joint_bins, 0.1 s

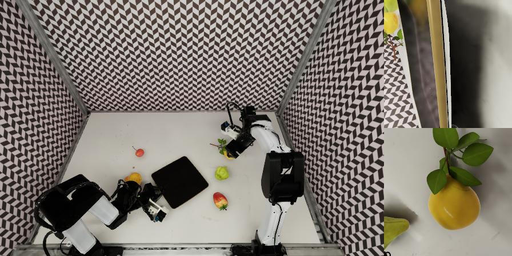R joints 2 111 92 -59 -12 -42, 412 -256 99, 17 19 -97, 71 -71 -1, 91. L joints -36 98 11 61 15 99, 247 71 23, 53 -72 -45, -26 36 -89, 4. Camera -112 -58 886, 64 0 -77, 0 -100 0

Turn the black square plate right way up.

129 131 126 134 129 132 255 128 127 129 122 127 128 43
